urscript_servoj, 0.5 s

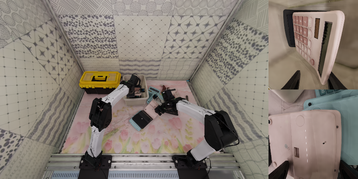R joints 21 98 63 -31 -2 -23, 361 -158 62, 35 19 -92, 67 -73 11, 91. L joints -29 125 110 -48 -16 63, 487 89 112, 51 2 -86, -86 -4 -51, 49. Camera -44 60 799, 63 0 -77, 0 -100 0
servoj([0.3652, 1.7136, 1.0997, -0.5384, -0.0422, -0.3977]) # right
rq_move(3) # right
servoj([-0.5061, 2.1819, 1.9152, -0.8303, -0.2785, 1.0936]) # left
rq_move(120) # left

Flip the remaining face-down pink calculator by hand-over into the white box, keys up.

servoj([0.3695, 1.7110, 1.1053, -0.5582, -0.0349, -0.3941]) # right
rq_move(29) # right
servoj([-0.5242, 2.1297, 1.9524, -0.9554, -0.2759, 1.0835]) # left
rq_move(118) # left
